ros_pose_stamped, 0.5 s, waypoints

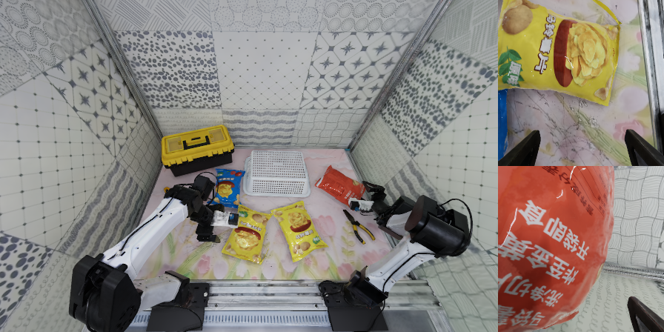R 400 -485 62, 94 19 -29, 29 4 96, 91. L 196 169 131, -6 -39 -92, -99 15 1, 86. Camera -41 61 799, 63 0 -78, 0 -100 0
right_pose: {position: {x: 0.3996, y: -0.4846, z: 0.0616}, orientation: {x: 0.514, y: 0.619, z: 0.463, w: 0.372}}
right_gripper: {position: 0.0907}
left_pose: {position: {x: 0.1957, y: 0.1689, z: 0.1311}, orientation: {x: 0.640, y: -0.741, z: 0.130, w: 0.156}}
left_gripper: {position: 0.0857}

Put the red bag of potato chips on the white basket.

right_pose: {position: {x: 0.4025, y: -0.4801, z: 0.0647}, orientation: {x: 0.511, y: 0.614, z: 0.472, w: 0.372}}
right_gripper: {position: 0.0908}
left_pose: {position: {x: 0.1954, y: 0.1693, z: 0.1313}, orientation: {x: 0.642, y: -0.739, z: 0.130, w: 0.155}}
left_gripper: {position: 0.0859}
